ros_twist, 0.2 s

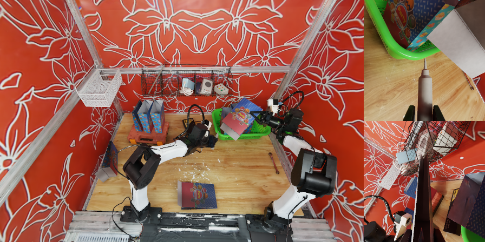R 457 -254 290, 53 85 -1, 48 -32 -82, 24. L 369 -63 158, 51 -69 -52, -40 -72 57, 17. Camera -151 72 881, 67 6 -74, 7 -100 -2

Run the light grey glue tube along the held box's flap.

right_twist: {linear: {x: 0.000, y: 0.000, z: 0.000}, angular: {x: 0.00, y: 0.00, z: 0.00}}
right_gripper: {position: 0.020}
left_twist: {linear: {x: -0.003, y: 0.001, z: -0.002}, angular: {x: -0.01, y: 0.00, z: -0.01}}
left_gripper: {position: 0.012}
